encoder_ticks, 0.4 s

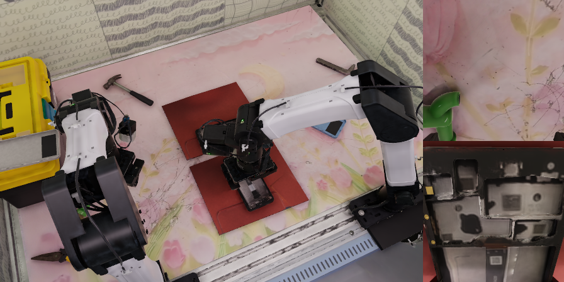R joints 59 116 82 -60 1 59, 184 -2 29, -4 -7 -100, 0 -100 7, 73. L joints -1 96 70 -64 -2 39, 291 300 88, -2 0 -100, -65 -76 1, 89. Camera -122 236 837, 47 -21 -86, -40 -92 0
2715,3372,2982,1367,2057,2717,73,2032,3144,2842,1316,2029,2495,89

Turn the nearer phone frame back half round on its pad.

2712,3342,3001,1364,2063,2045,69,2032,3144,2842,1316,2029,2495,91
